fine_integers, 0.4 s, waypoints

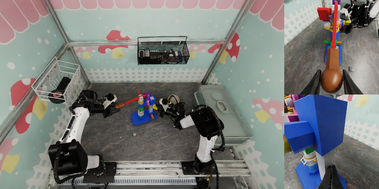R 382 -49 127, 47 88 -7, 88 -47 1, 0. L 306 201 229, 34 -81 -47, -92 -38 0, 37. Camera -115 47 883, 63 -1 -78, -1 -100 0
38200,-4945,12707,-16249,-9764,-15228,0,30569,20143,22914,19097,-12765,11448,3734

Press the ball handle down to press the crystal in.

37480,-4291,12697,-15988,-9907,-14968,0,30478,19139,23567,18501,-12946,11664,2470
